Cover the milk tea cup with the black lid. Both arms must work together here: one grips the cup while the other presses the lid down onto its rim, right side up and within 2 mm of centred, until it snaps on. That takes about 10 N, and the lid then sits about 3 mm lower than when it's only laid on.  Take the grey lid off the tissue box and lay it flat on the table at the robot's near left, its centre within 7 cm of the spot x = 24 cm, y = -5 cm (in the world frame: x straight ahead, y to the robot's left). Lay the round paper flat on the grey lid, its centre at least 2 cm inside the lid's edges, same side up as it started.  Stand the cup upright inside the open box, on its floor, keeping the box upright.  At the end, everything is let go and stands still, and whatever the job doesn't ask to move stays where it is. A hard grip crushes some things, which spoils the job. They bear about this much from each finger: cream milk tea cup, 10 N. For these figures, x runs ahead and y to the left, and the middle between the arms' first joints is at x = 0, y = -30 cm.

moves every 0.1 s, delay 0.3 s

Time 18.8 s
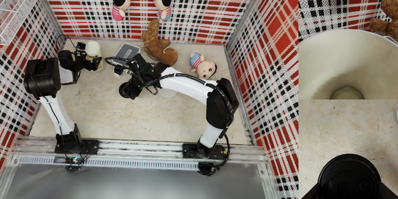C560 R477674364448582525543499590073 L423687429550523583586500448089

R558477524496489498500 L503504500498500499495
R538480519497490499500 L503504500498500499495
R525493510495491499500 L503503500498500499495
R510505495493491498500 L502499500498500499495
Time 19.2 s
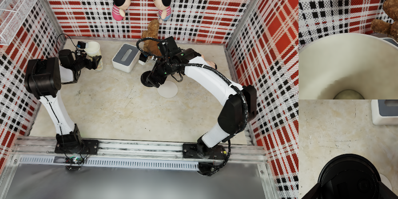C560 R503664375448582525541498591073 L423686430549523584586500449082

R502507487493492499500 L501493500499500500495
R499505486495493500500 L503483495499501500500
R498503488496495500500 L507473489500503500500
R498503490496496500500 L522468471501509500500
